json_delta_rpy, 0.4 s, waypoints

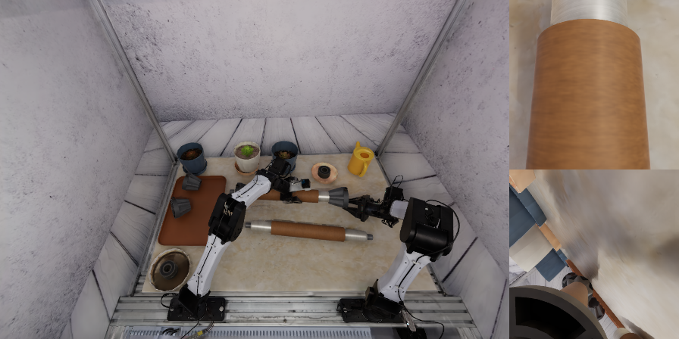R 396 -306 58, 50 76 -41, -64 0 -77, 27. L 439 -104 75, 3 -73 -68, -98 12 -18, 60. Camera -123 50 924, 65 5 -76, 1 -100 -5

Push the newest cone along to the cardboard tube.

{"right": {"position": {"x": 1.5, "y": -1.5, "z": -8.0}, "rotation": {"roll": -0.3, "pitch": -0.4, "yaw": -0.7}, "grip": 0.46}, "left": {"position": {"x": 2.4, "y": -0.9, "z": 1.4}, "rotation": {"roll": -0.1, "pitch": -0.5, "yaw": 0.4}, "grip": 0.22}}
